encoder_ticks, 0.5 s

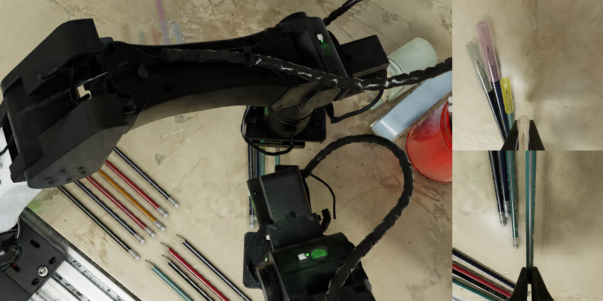R joints 53 104 70 -50 1 17, 210 -30 48, 6 7 -100, 58 -81 -3, 6. L joints -33 128 102 -67 4 -68, 346 67 39, -8 -4 -100, 58 -82 -1, 9. Camera 150 14 756, 19 14 -97, 61 -79 0
2648,3230,2840,1482,2057,2244,6,1675,3500,3213,1287,2097,1275,9

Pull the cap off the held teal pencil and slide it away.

2669,3235,2870,1458,2060,2214,0,1773,3523,3278,1242,2094,1352,0
